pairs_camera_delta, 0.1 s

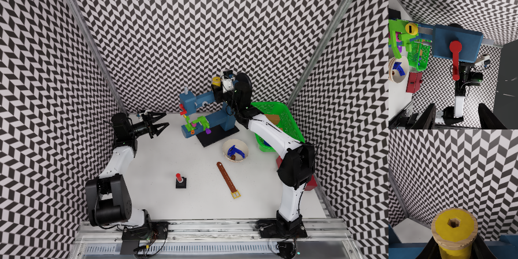R 109 -214 808, -45 -66 60, 89 -36 28, 39. L -132 -44 752, 89 -37 28, -9 -73 -68, 51. Camera 884, -2 -63 -78

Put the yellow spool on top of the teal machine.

R: position x=+0 y=+9 z=+11 rotation rx=+0.0 ry=-0.1 rz=-0.2 grip=-39 | L: position x=+0 y=+0 z=+0 rotation rx=+0.1 ry=+0.0 rz=+0.0 grip=-1
